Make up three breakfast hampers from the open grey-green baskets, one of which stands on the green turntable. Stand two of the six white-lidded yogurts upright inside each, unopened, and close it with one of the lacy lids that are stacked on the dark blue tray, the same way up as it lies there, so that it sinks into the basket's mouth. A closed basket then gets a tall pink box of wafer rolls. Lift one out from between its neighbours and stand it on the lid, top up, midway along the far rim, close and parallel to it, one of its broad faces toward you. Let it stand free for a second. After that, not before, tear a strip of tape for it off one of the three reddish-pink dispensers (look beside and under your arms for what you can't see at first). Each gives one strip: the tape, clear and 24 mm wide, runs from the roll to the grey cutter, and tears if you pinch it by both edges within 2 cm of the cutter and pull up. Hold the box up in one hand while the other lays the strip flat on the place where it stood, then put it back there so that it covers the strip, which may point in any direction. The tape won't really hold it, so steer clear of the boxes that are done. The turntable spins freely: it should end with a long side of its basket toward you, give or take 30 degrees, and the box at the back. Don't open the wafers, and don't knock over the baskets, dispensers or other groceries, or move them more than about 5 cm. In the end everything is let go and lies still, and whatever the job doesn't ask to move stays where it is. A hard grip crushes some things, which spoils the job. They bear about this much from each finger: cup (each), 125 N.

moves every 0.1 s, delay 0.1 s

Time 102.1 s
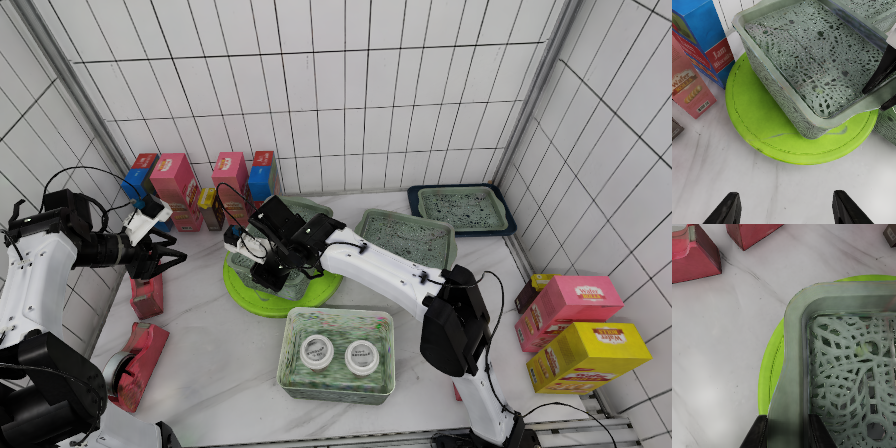C549 R463661359442580516528501596025 L420647360561563549565496424055

R500510500
R500510501
R500500500500500500490
R500500500
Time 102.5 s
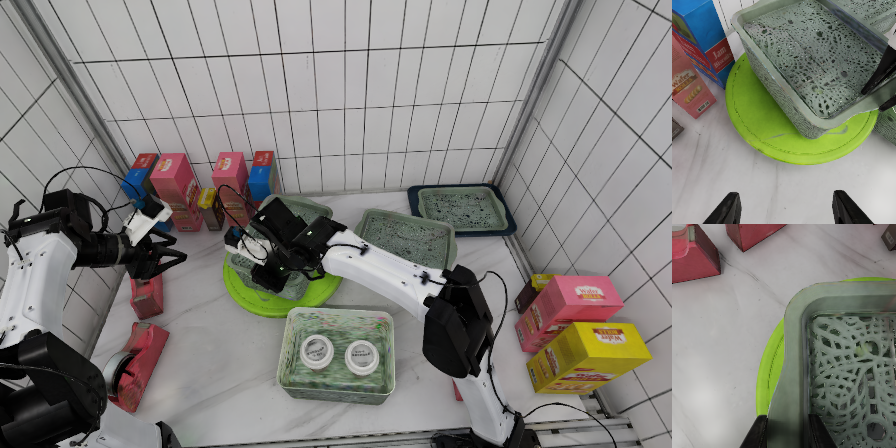C549 R463662359442579517528499596025 L420647360561563549565496424055

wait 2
R500500500500500500520
R500500499500500500520
R500500500500500500518
hold
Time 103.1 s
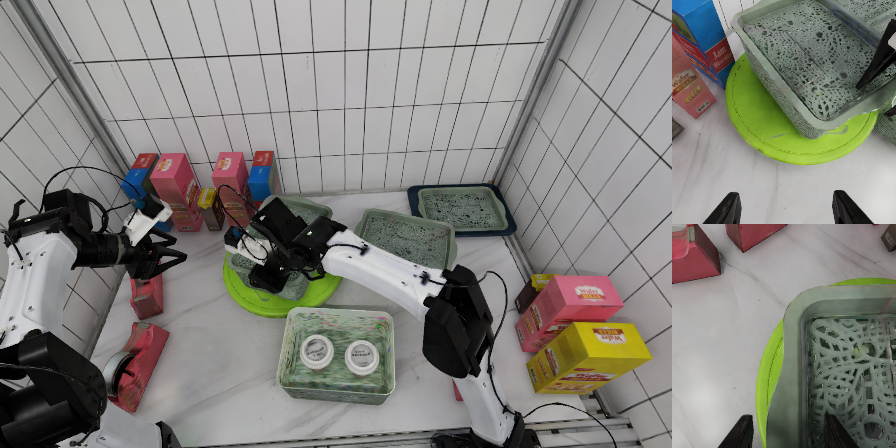C549 R463662359441579517528499596043 L420647360561563549565496424055

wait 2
R500487499
R500473500
R509464506500503500500
R519469512498506499500
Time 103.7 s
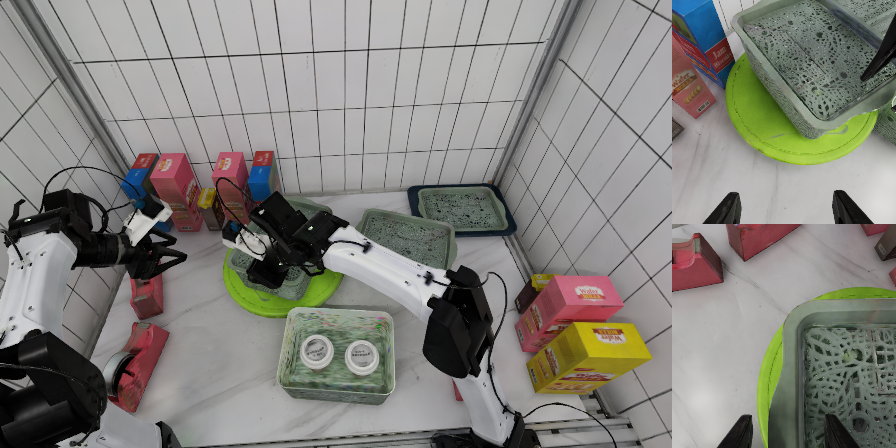C549 R462654360439577519528498596044 L420647360561563549565496424055

R527487513495508496500
R536500519494511494500 L508500500500498501500
R539505523495513496500 L516500500499497502500
R541507524495515497500 L522500499498495503500
